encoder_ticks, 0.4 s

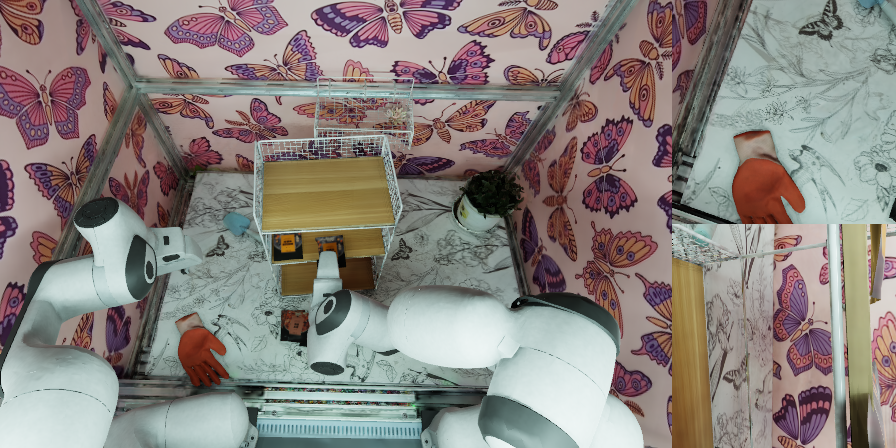R joints 2 3 52 -147 -112 126 103, 376 37 224, 93 2 -38, 38 1 93, 77. L joints 12 -39 7 -158 5 119 41, 312 411 318, 0 0 -100, 33 -94 0, 78. Camera 0 20 1133, 49 0 -87, 2 -100 1
2074,2083,2635,372,776,3481,3219,77,2186,1605,2124,253,2099,3400,2515,78

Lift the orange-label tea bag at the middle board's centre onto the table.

2069,2036,2632,372,810,3533,3196,76,2186,1605,2124,253,2099,3400,2515,78
